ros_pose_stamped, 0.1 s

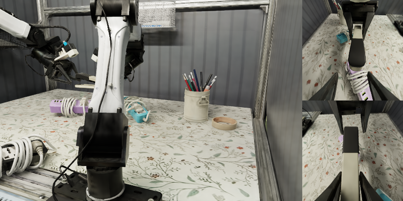R 403 -34 128, -1 80 -60, 100 -1 -3, 34. L 409 98 141, 7 -82 -57, -100 -10 1, 63. Camera -300 -512 298, 90 35 -26, 36 -93 0
right_pose: {position: {x: 0.4028, y: -0.0338, z: 0.1284}, orientation: {x: -0.638, y: -0.627, z: -0.309, w: 0.323}}
right_gripper: {position: 0.0345}
left_pose: {position: {x: 0.4089, y: 0.0977, z: 0.1412}, orientation: {x: 0.659, y: -0.593, z: 0.339, w: 0.316}}
left_gripper: {position: 0.0635}

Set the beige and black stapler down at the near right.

right_pose: {position: {x: 0.3931, y: -0.0764, z: 0.1458}, orientation: {x: -0.661, y: -0.597, z: -0.336, w: 0.306}}
right_gripper: {position: 0.0000}
left_pose: {position: {x: 0.4042, y: 0.1146, z: 0.1401}, orientation: {x: 0.674, y: -0.580, z: 0.336, w: 0.312}}
left_gripper: {position: 0.0643}
